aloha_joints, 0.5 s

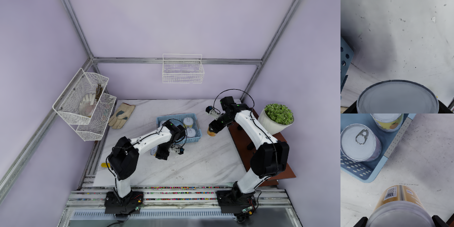R joints 8 97 88 -64 -10 -31, 362 -217 172, 25 22 -94, 66 -75 -1, 66. L joints -47 105 84 -80 -14 49, 229 112 106, 5 30 -95, -99 15 -1, 74. Camera -122 68 892, 63 -2 -77, -1 -100 1
[-0.822, 1.838, 1.474, -1.393, -0.248, 0.857, 0.84, 0.147, 1.687, 1.536, -1.121, -0.181, -0.543, 0.75]

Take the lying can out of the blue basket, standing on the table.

[-0.863, 1.788, 1.381, -1.418, -0.317, 0.865, 0.69, 0.147, 1.687, 1.536, -1.121, -0.181, -0.543, 0.61]
